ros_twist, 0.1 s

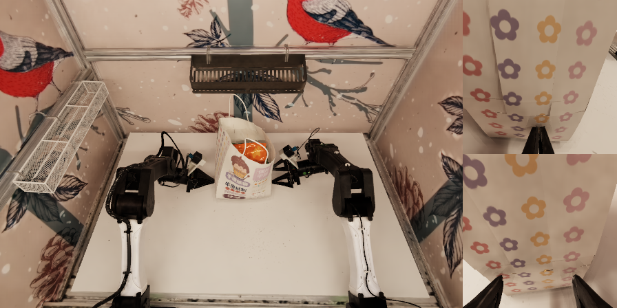R 481 -111 61, -8 96 -28, 98 2 -21, 72. L 458 132 54, 2 -96 -29, -96 -9 25, 3. Camera -120 22 909, 64 3 -77, 2 -100 -2

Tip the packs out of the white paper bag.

right_twist: {linear: {x: -0.020, y: 0.057, z: 0.001}, angular: {x: 0.04, y: -0.04, z: 0.14}}
right_gripper: {position: 0.072}
left_twist: {linear: {x: -0.012, y: -0.071, z: -0.002}, angular: {x: -0.01, y: -0.07, z: -0.11}}
left_gripper: {position: 0.003}
